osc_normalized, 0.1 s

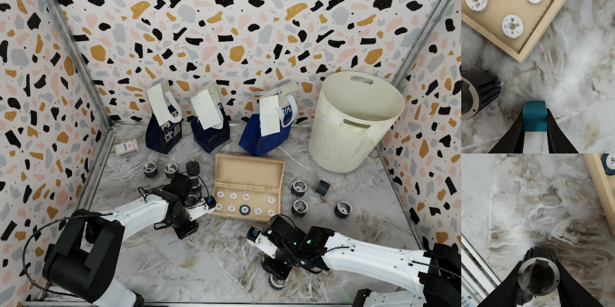R 150 -78 43, 15 28 -95, 84 -55 -3, 50. L 265 169 22, 15 -23 -96, -86 -52 -1, 29. Camera -109 53 868, 63 -1 -78, 0 -100 2

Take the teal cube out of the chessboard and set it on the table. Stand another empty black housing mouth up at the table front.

[0.000, 0.003, 0.005, 0.007, -0.004, 0.003, 0.21, 0.000, 0.000, 0.000, 0.000, 0.000, 0.000, 0.60]
